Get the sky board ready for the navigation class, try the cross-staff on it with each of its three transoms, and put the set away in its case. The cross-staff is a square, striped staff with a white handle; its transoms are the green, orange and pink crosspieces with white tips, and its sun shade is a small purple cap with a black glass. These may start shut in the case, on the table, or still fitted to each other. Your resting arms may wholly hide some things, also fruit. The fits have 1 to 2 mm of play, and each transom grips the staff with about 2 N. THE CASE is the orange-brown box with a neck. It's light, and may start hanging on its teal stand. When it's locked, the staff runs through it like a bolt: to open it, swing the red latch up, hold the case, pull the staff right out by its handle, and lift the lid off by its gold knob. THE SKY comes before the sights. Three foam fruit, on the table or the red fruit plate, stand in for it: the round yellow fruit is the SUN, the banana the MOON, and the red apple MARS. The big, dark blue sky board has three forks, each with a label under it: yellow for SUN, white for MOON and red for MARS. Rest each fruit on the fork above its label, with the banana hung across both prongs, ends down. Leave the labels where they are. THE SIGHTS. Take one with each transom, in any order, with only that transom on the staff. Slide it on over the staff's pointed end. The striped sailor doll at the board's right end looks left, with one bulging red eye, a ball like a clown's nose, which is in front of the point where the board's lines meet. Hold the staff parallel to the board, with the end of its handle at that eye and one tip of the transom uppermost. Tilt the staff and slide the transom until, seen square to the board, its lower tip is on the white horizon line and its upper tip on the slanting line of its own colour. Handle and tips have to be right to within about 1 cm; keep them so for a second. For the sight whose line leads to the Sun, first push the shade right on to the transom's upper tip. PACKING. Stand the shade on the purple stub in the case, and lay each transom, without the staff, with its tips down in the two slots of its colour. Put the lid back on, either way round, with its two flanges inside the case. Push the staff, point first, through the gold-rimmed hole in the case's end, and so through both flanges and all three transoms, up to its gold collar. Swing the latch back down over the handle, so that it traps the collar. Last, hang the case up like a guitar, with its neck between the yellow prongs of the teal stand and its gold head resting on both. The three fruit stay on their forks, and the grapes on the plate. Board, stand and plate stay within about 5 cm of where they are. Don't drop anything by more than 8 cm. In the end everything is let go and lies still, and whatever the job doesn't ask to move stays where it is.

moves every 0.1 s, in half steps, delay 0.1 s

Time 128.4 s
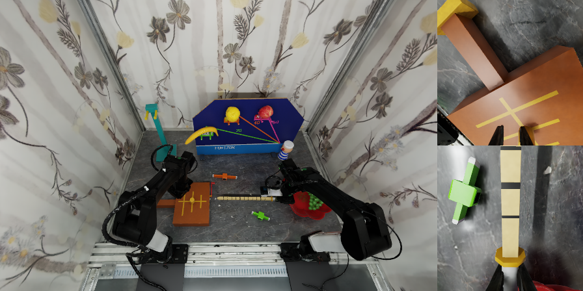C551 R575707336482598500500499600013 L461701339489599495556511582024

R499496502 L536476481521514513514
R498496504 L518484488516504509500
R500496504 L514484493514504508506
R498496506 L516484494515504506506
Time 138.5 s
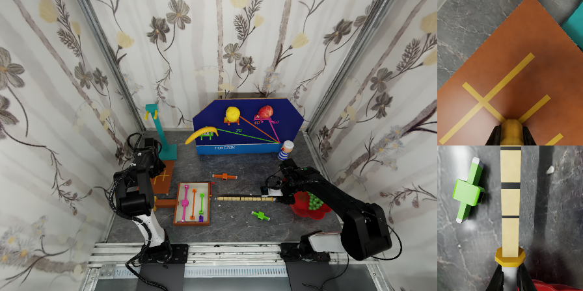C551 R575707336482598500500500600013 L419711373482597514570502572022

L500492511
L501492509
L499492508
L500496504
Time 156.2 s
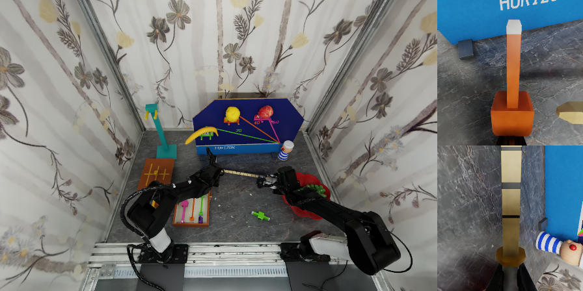C551 R577706365495571570512431571014 L496710374512573568598502481007

L502490501
L502492501
L502496501
hold
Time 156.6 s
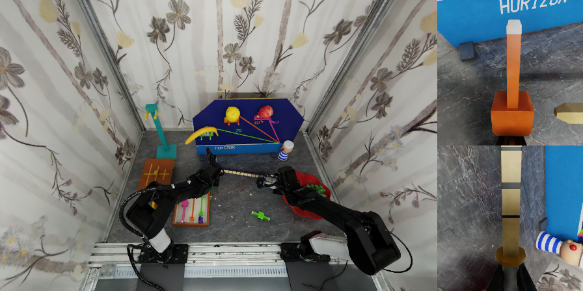C551 R577706365496571570512431571014 L496709374512572568598501481007

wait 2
L507498499
L512498496498498499494
L517498496496496498494
L517498496494496500494
L512502496494494500494
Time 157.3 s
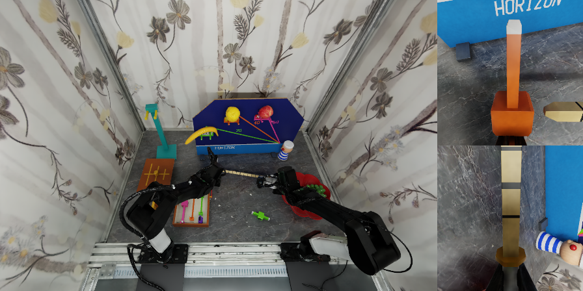C551 R577706365496571570512431571014 L498708374513572568598500481007

L510510496493494501494
L505518493492496503494
L507520494493498506494
L509522495493498506494
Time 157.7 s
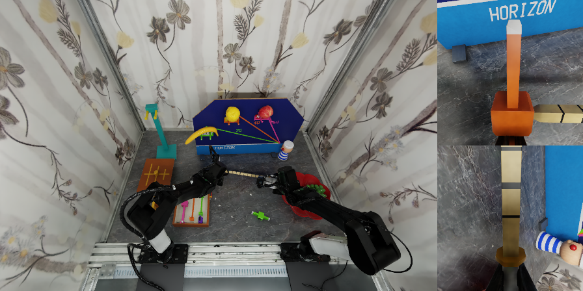C551 R577706365496571570512431571014 L501706373514572568598498482007

L509522495493498506494
L513522495494498504494
L519520495494500504494
L521518496495502502494
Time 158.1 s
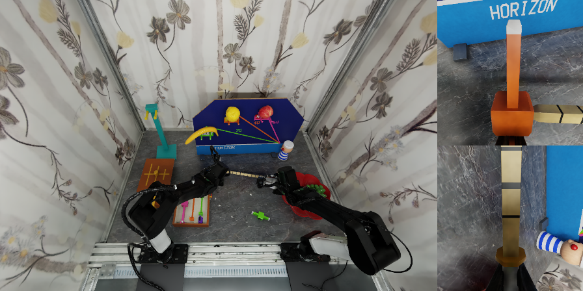C551 R577706365496572570512431571014 L501706373511572569599500484007

R498496504 L526518496495502502494
R497496503 L529518493494504500494
R497496503 L532518492494506500494
R497496503 L530518491494506500494
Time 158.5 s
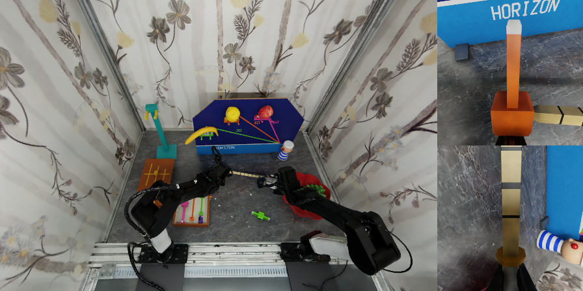C551 R578706365496572570512431572014 L502707373508572569599502487007

R497496503 L530516491493508497494
R497496503 L528516490493508497494
R497496503 L528516490493510497494
R497496503 L530516491493510497494
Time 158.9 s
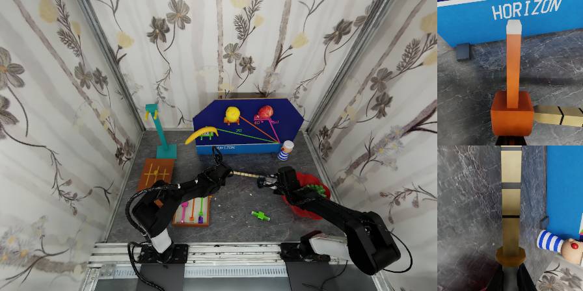C551 R578706365497572570512431572014 L502707373507572569599503488007

R497496503 L530516491493510497494
R495496502 L525514491495510496494
R493496501 L523512492495508496494
R492494503 L521506491495508496494
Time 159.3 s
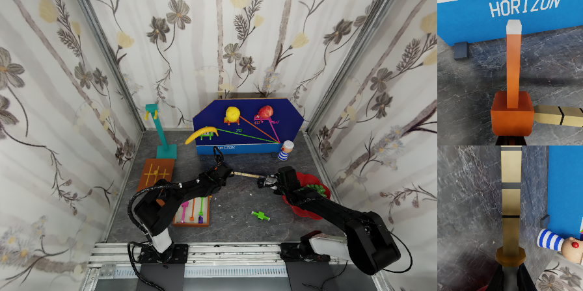C551 R578706365498572569511431572014 L503708373506572569599504488007

R492494503 L500500500500500500494
R490494504 L500500500
R490494504
R491494505
R491492505 L497504501499502497494
R491494505 L496510500495506496494
R491494505 L496512500496506494494
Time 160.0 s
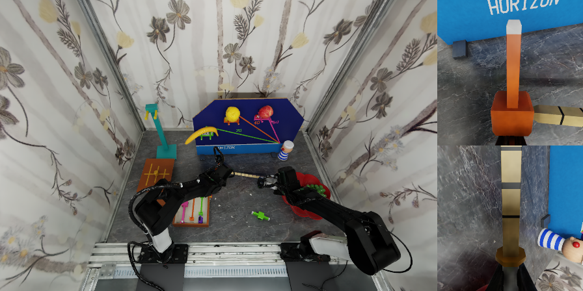C551 R579707365498572569511432572014 L503708373506573568599504487007

R491494505 L494516500492508492494
R490494504 L490522498492510492494
R490494504 L488522497492510492494
R490494504502498505490 L486520496495508496494
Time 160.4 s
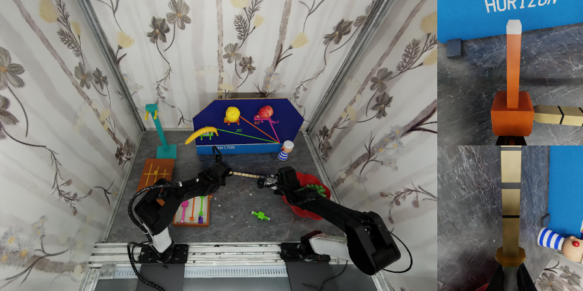C551 R579707365499572569511431572014 L503709374511574566599498485007

R490494504502498505490 L487516495496506500494
R490494504 L487514495497504501494
R490494504 L487512495
R490494504 L487512495
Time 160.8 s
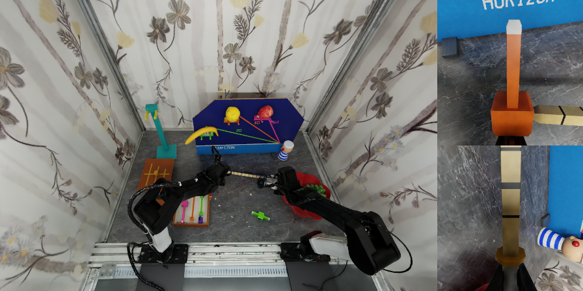C551 R579707365499572569511431572013 L503710374513574566599497484007

R490494504 L488512493
L486506496
R504498502 L484504497500498506494
R504498502 L484502497498498506494
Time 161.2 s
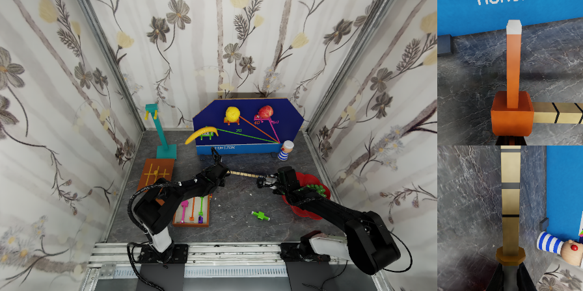C551 R577706365495572570512431572013 L504711373516575565598495481007

R506498502 L486502498498498506494
R506498502 L486502498498496506494
R506498502 L486504498498496506494
R506498502 L487504499498496504494
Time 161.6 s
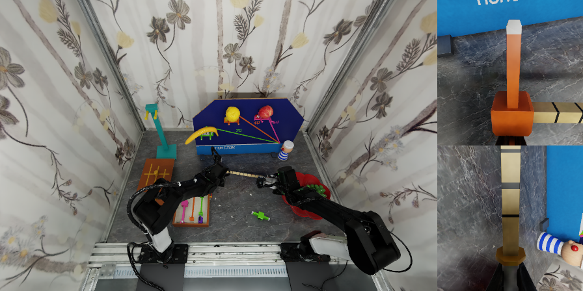C551 R577706365495572570512431572013 L504711373516575564598496480007

R506498500 L487504499
R506498500 L489504500
R506498500 L489504500
R508498501 L492504499
R508498501 L494506498
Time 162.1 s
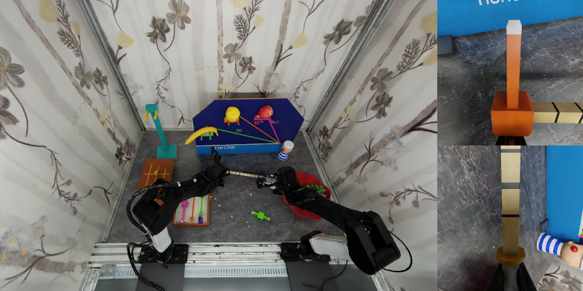C551 R576706365495572570512431572013 L503711373516575564598496481007

R508500501 L496504498
R506500500 L494504498
R506500500 L496504500
R507500499 L496504498
R507500499 L496504498
R507502499 L496504498
R507502499 L496504498
R507502499 L499502497500498504494
R506502500 L503500499500496506494
R506502500 L500498500500496506494
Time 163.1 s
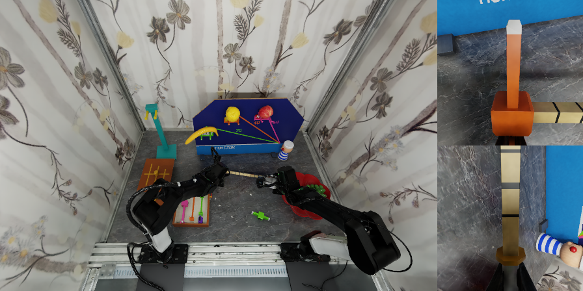C551 R576706365494572570511431572013 L502711373514575564598497481007

R506500500 L504498500
R506500500 L508496501
R504500500 L507496503
L509496504
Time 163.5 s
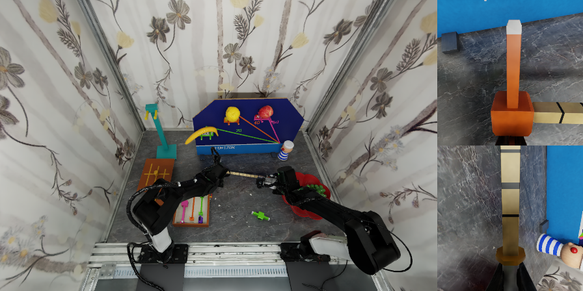C551 R576706365494572569511431572013 L502711372512576564598499482007

L509496504
R504500500 L509496504
R504500500 L509498504
R504500500 L509498504
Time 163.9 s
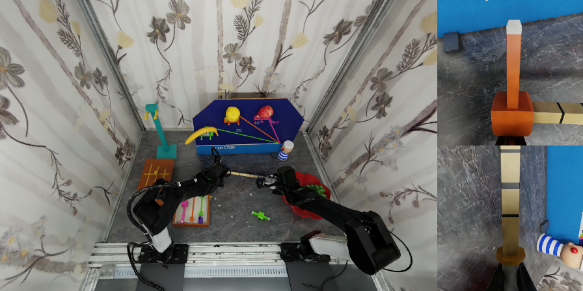C551 R576706365494572569511431572013 L502711372511576564599500483007

L509498504
L507498503
L506498502
L506496500
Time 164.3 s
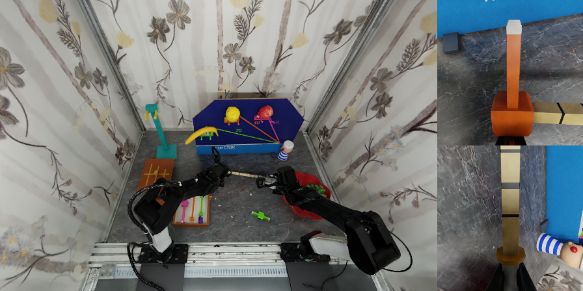C551 R576706365495572570511431572013 L502711373511576564599500483007

L506498500
L506498500
L506498500
L504498500
L504498500
L504500500
hold
L509498499503502497494
L513494499
L512496498
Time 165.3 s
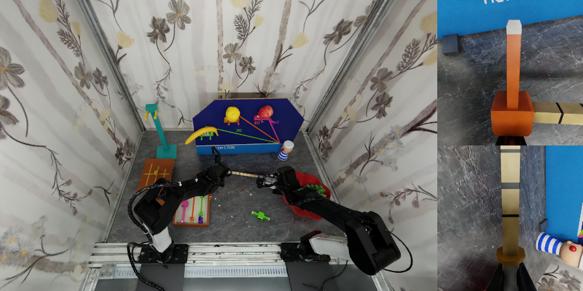C551 R576706365495571570512431571013 L503711373512575565599499483007

L507498499
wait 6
L507502499
L510502498497502501494
L516502498
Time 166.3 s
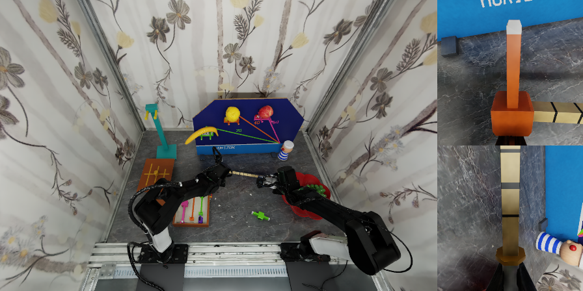C551 R577706365496572570512431572013 L504711373512575565599499483007

L519498497
R496502500 L519498495
R496502500 L523498492
R496502498 L527496492
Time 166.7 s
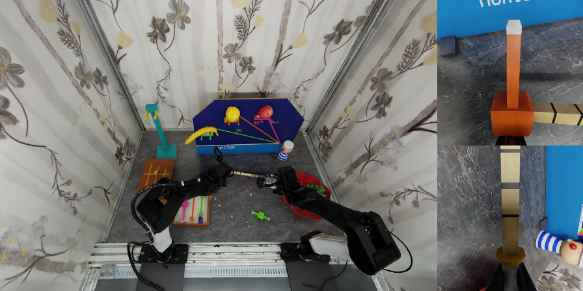C551 R577706365497572570512431571013 L505711373509575566599501485007

R496502500 L527496492499506497494
R496502498 L520498493
L515500495
L517500496
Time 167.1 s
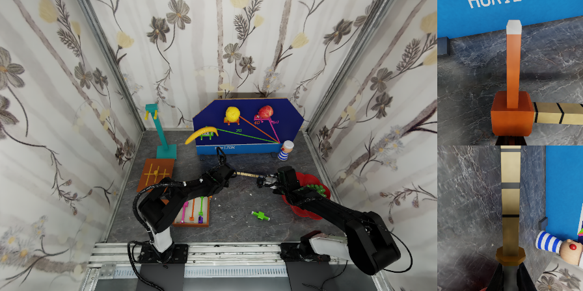C551 R577706365496571570511431571013 L508711373511574566599500483007

L513500495
L510498496
L509498495
L509498495
L510498496
L509498495
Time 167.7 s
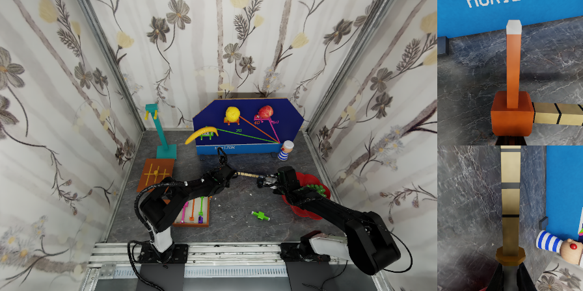C551 R577706365496572570512431571013 L509711373511575566599500484007

L509498495
L509498495
L508498497
L501498498
L496500500
L490500502
L484502502
L480502502497504497494
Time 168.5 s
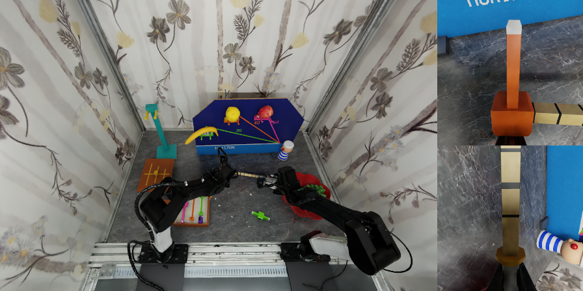C551 R577706365496572570512431572013 L509711372511575565599500483007

L474502504
L471502503
L471502503
R497498501 L469500502
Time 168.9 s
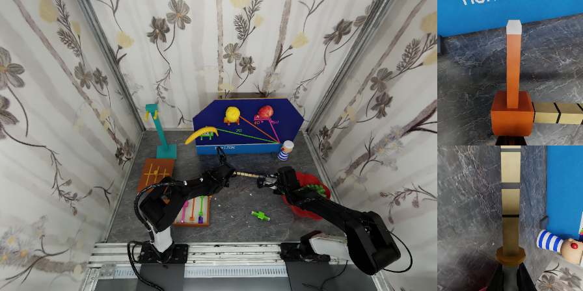C551 R578706365497572570512431572013 L509711373514576564598498481007

R497498501 L469500502
R497498501 L469500502
R497498501 L469500502
L470500500
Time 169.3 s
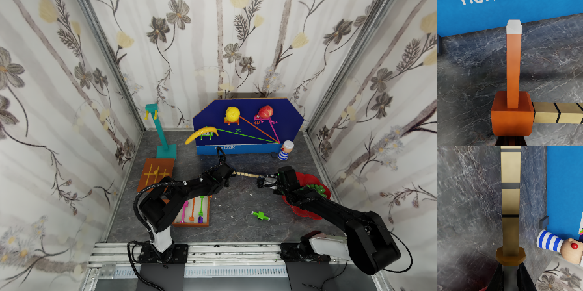C551 R578706365497572570512431572013 L509711373515576564598497481007

L474500500
L480502502
R501498503 L483504504
R504498502 L484506502500496504494
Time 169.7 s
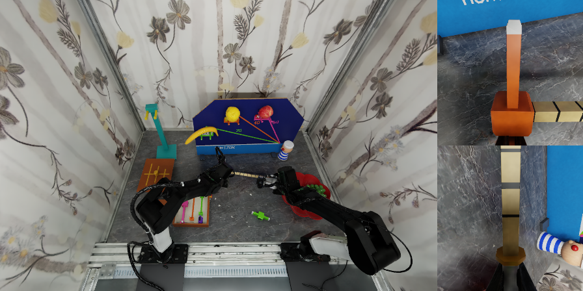C551 R577706365495572569512431572013 L508711372517575563598496479007

L484506502500496504494
L486506503498496504494
L487506501498496504494
L487504501498496504494
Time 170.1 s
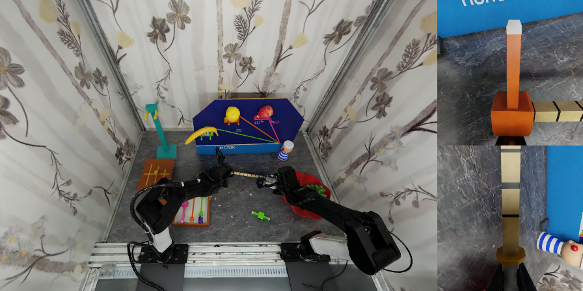C551 R577706365495572570512431572013 L508711372517575564598496478007

L489504500498496504494
L492504499
L492504499
L492504499
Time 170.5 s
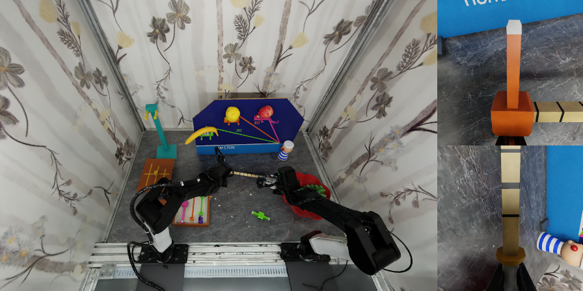C551 R577706365495572570512431572013 L507711373516575564598497479007

L494504498
hold
hold
hold
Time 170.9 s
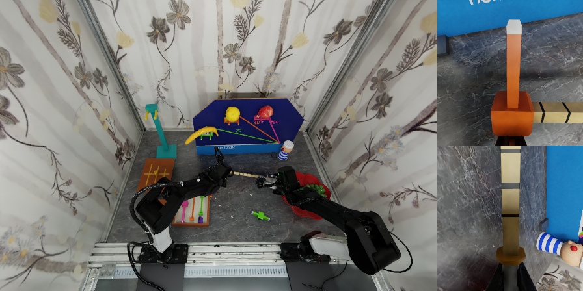C551 R577706365495572570511431572013 L506711373514576564598498480007

L505502498500498500494
L510502498502496501494
L517502496
L520500498
L525500497
L531500498
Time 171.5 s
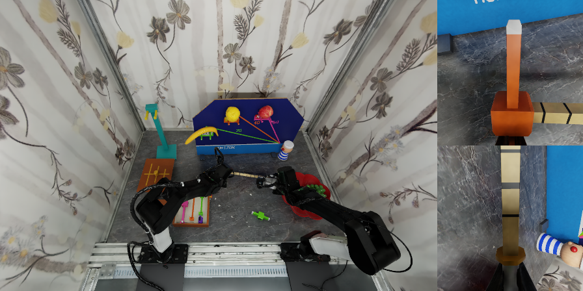C551 R576706365495572570511431572013 L506711372511575565599500483007

L532502501
L532502501
L532500501498504495494
L530500500498504495494
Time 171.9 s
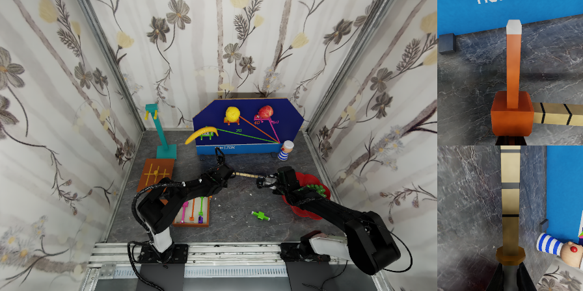C551 R576706365495572570511431572013 L506711372509575565599501485007

L530500500498506495494
L529500499500506494494
L525500497500506494494
L525498497500506494494
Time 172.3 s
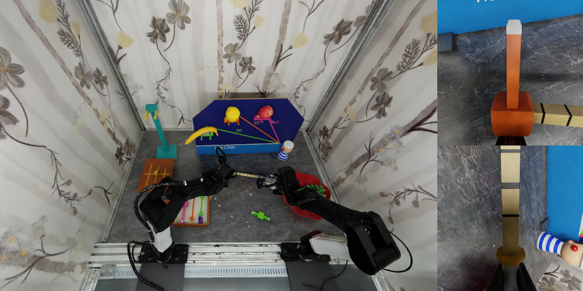C551 R577706365496572569511431572013 L506712372508576565599502486007

R497498503 L522494499500506494494
R497496503 L520492500502506494494
R497496503 L500500500500500500494
R497496503
R497496503
R497496503
R497496503 L495500502500506496494
R498496504 L490500502499510491494
R498496504 L488500504500514489494
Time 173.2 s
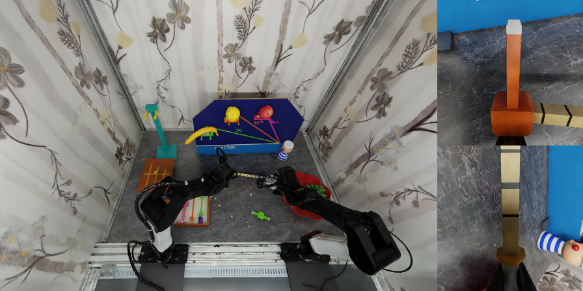C551 R577706365497572569511432572013 L507712373509576565599501485007

R497496503 L487498501499510491494
R495498502 L486496498500506496494
R495498502 L484496497
R497496503 L484496497
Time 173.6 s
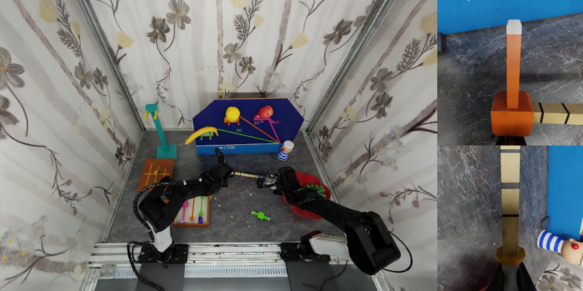C551 R578706365497572569511431572013 L507713373514576564598497481007

R497496503 L484496497
R497496503 L484496497
R497496503 L484496497
R497498503 L485498500
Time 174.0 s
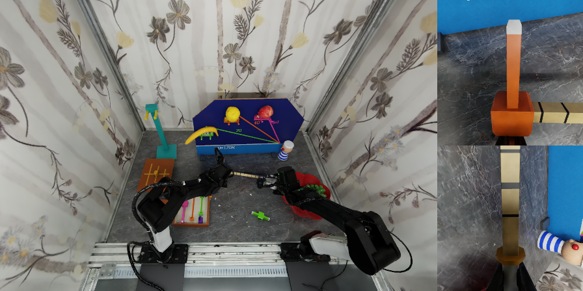C551 R577706365496572569511432572013 L507712373516575564598496480007

L488500502
L491504501
L491504501
L491504501
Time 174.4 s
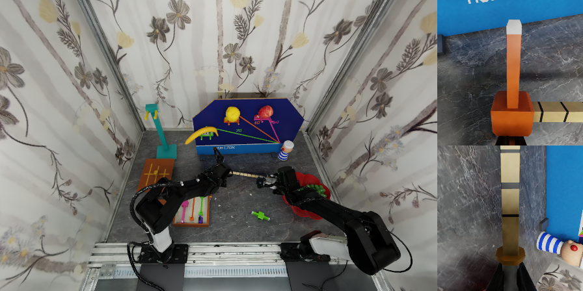C551 R577706365495572570511431572013 L506712373517575564598495480007

L492504499
L492504499
L494504498
L494504498
L494504498
L496504498
L496504498
L496502498
L496502498
hold
R497498501 L497500501499500502494
R493498501 L497498503499502502494
R488498502 L498496504
R488498504 L502492505500506500494
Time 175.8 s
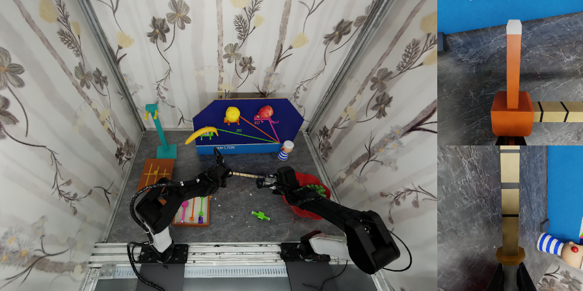C551 R576706365495572569511431572013 L506712372516576563598496480007

R488496504 L504490506501506498494
R485496505 L508488506503506497494
R485496505 L512488503503506497494
R485498505 L514490504502506496494
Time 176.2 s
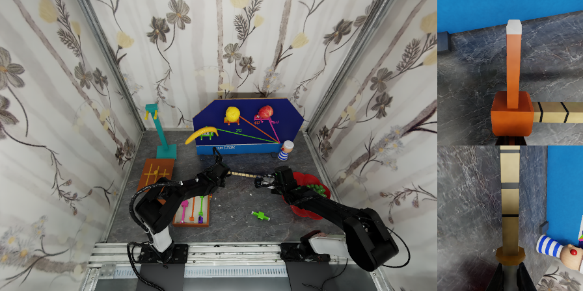C551 R574706366496572569511431572013 L504712373514576563598498481007

R483498504 L514490502502506496494
R481498503 L519490501502508494494
R481498503 L522488500502508494494
R481498505 L524488499502508494494
